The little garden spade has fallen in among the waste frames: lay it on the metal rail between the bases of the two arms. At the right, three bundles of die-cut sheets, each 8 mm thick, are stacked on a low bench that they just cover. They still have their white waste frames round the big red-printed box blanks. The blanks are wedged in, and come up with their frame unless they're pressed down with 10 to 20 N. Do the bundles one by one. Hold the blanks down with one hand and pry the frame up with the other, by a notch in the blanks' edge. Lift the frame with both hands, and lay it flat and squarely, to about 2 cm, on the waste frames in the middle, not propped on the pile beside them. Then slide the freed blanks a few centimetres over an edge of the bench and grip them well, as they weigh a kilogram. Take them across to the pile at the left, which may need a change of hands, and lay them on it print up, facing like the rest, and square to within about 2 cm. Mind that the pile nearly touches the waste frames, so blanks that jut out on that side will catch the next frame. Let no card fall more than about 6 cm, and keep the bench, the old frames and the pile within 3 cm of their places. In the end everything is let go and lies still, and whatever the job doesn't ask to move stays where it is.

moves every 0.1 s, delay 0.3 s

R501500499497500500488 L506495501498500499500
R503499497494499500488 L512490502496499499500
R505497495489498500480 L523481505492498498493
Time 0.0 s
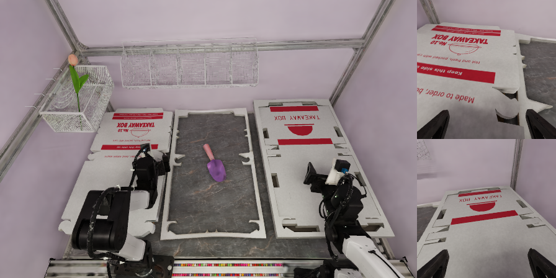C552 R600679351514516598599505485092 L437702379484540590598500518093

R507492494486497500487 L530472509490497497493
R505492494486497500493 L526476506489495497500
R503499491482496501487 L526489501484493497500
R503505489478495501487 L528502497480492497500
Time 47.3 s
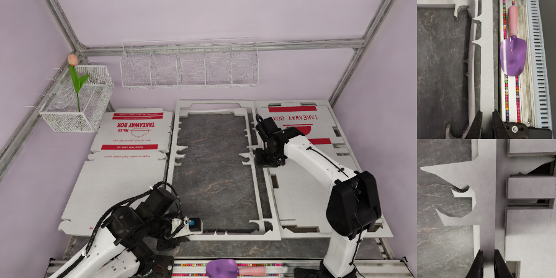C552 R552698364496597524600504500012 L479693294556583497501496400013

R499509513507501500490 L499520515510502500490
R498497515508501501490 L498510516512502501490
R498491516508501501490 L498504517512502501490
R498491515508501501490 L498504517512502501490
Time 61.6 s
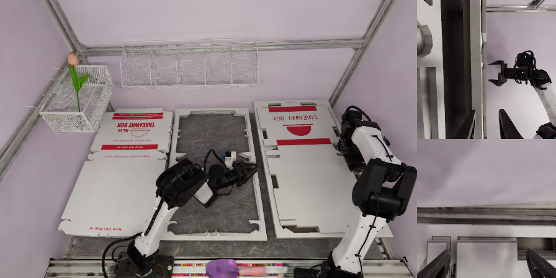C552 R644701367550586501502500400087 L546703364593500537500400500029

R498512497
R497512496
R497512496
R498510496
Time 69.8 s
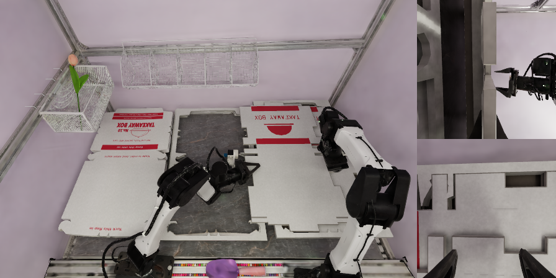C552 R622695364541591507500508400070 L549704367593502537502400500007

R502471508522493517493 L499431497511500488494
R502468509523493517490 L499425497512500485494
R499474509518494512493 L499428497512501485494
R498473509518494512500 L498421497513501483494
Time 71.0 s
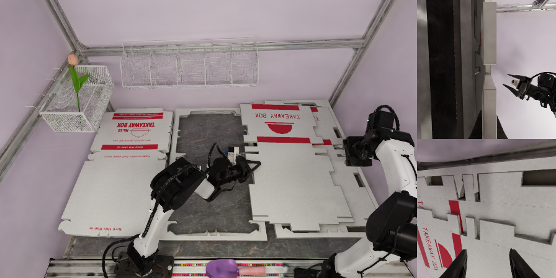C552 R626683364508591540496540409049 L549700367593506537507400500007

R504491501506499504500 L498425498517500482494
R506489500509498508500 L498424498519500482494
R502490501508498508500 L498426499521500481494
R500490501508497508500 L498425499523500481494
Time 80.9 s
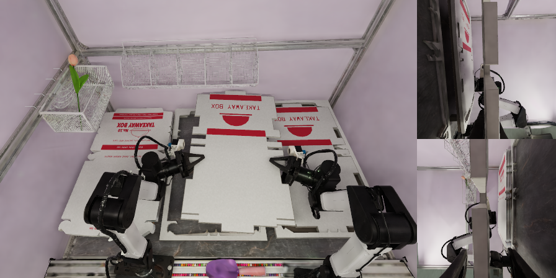C552 R553681355409499542499600500049 L493678362595498532499400498008

R502502509498502501493
R502502509499502500494
R502502507499503500494
R502500505500503500494 L501498499501501499540
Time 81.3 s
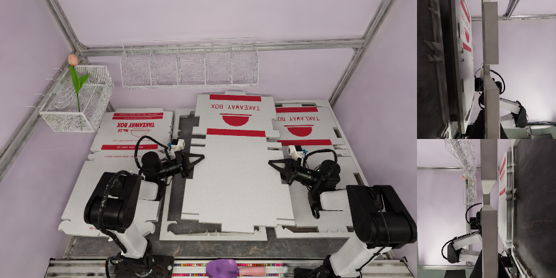C552 R553680356409498542498600500007 L493679362595498532499400498008

R502499505501503501494 L501499499501501499540
R502496504503503501494 L500504498499501500540
R502489502511502499494 L500514497494501501514
R502484502516503498494 L500517497494501501507
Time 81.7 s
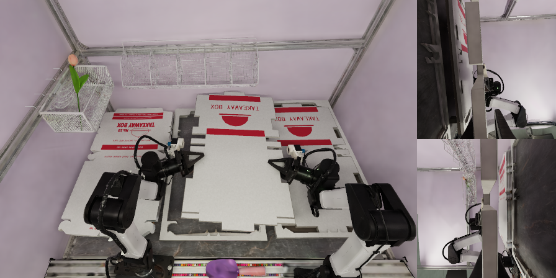C552 R553682357409499542497600496007 L493676363594496533498400494033

R502480501519503498494 L501520497493501501500
R502480501520503497494 L500520497493501501500
R502481501520503497494 L500521497492501501500
R502482501519503497494 L500523497491501502500
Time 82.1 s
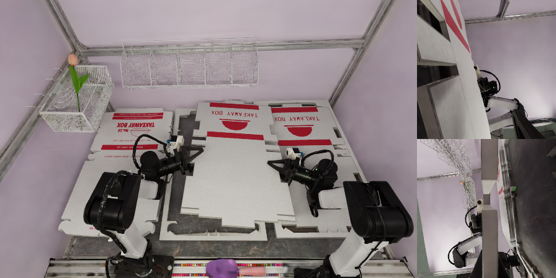C552 R553684357409500542494599487007 L493674363594494533497401490061

R502483501518502497494 L501524497490501502500
R502483501518503497494 L501524497490501502500
R502484501517502497494 L501524498490501502500
R502483501517502497494 L500523498490501502500
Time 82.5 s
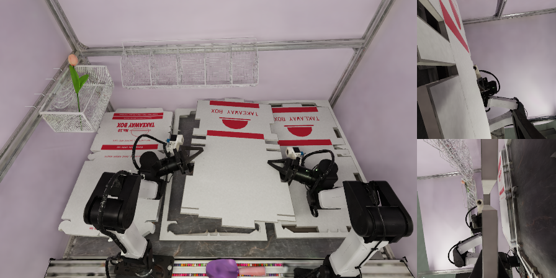C552 R553683357409499542494599489007 L493673363594493532497401487061

R501483501515502498494 L500520497491500502500
R501483501513501499494 L500517497492500501500
R501483501511501500494 L500515497492500501500
R501483501509501501494 L500512499493500501500
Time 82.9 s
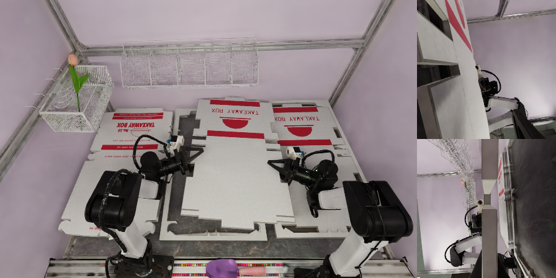C552 R553683357410499543496600493007 L493675363594494532497401489061

R501484501507501501494 L500510500494500501500
R501486501506500501493 L500509500494500501500
R500487500505500501493 L500509501494500501500
R498488497505498501493 L500508501495499500500
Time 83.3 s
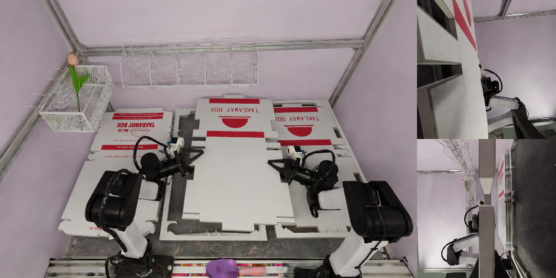C552 R553683357410498544497600499007 L493677362595495532498400491061

R497488494505496501493 L500507501496499500500
R497488494505495501493 L500505501
R497489494505495500493 L500503502
R497488494506496500493 L500501502
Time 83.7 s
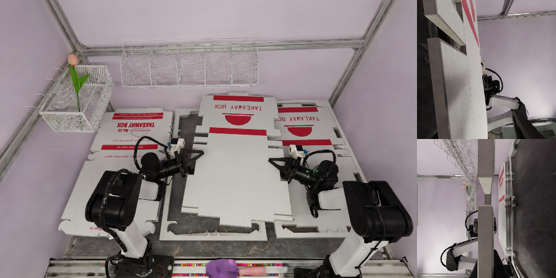C552 R554682359412498548497600500007 L493678362595496531498400493061

R498488496507497500493
R499488498507499500493
R500489500507500500493
R501489501507501500493
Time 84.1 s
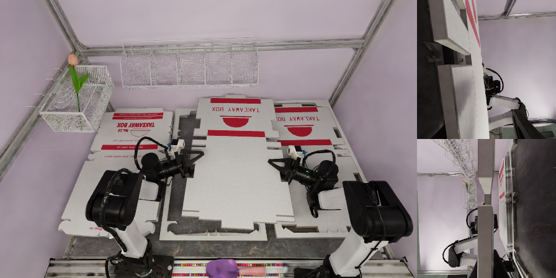C552 R553682358411498545496600498007 L493679362595497532498400495061

R501489502507501500493
R501489502507501500493
R500490502507501500493
R500490501507501500493
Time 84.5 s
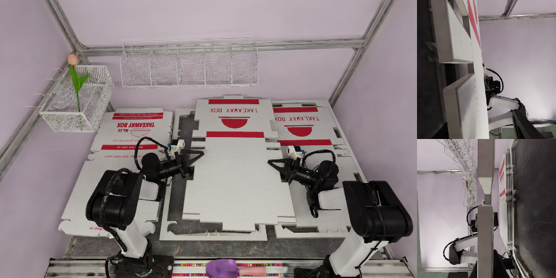C552 R553682357410498543496600498007 L493679362595497532498400496061

R500490501507501500493
R501491501506501500493
R501491501506501500493
R501492501506501500493
R500492500506501500493
R500492499506501500493
R500492499506500499493
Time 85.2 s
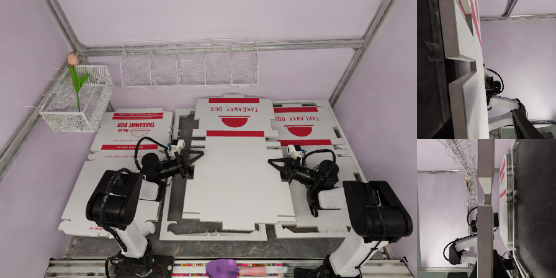C552 R553681357410497544496600498007 L493679362595497532498400496061

R500493499506500499493
R500493498506499499493
R500494498505499499493
R500495498505499499493
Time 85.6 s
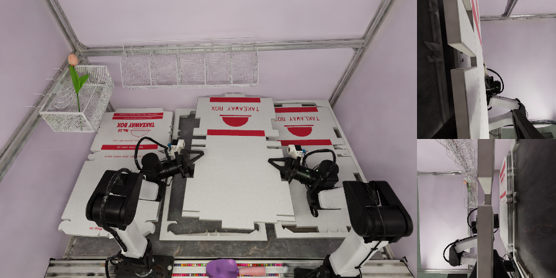C552 R553681358411497545496600499007 L493679362595497532498400496061

R499495498505499499493
R499496498504499500493
R499496498504499500493
R500496498503499500493
